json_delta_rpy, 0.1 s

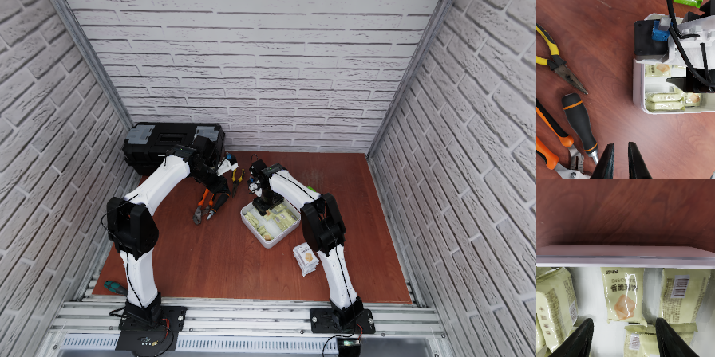R 386 -58 56, 7 6 -100, 65 -76 0, 55. L 408 104 156, 12 -43 -89, -73 -64 21, 16. Camera -114 -57 900, 61 0 -79, 1 -100 1

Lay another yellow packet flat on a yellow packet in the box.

{"right": {"position": {"x": -0.4, "y": -0.5, "z": -7.4}, "rotation": {"roll": 0.0, "pitch": 0.3, "yaw": -0.2}, "grip": 0.63}, "left": {"grip": 0.17}}
